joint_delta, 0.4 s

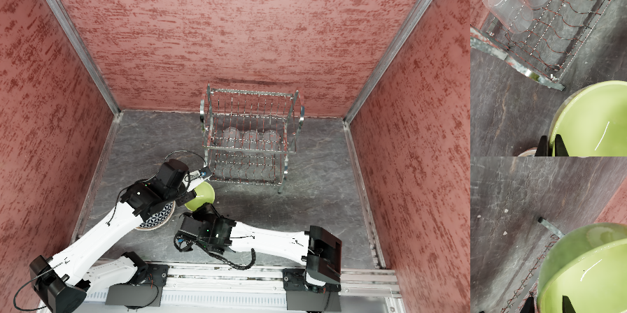R joints 77 101 79 -42 40 -59, 199 69 166, 72 18 -67, 50 53 68, 21. L joints -36 67 61 -44 -6 28, 269 124 215, 57 -31 -76, -77 -53 -37, 5. Camera -81 -11 991, 51 -1 -86, 3 -100 3

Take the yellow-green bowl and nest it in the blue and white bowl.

R515486509482508532501 L503496503502505503495
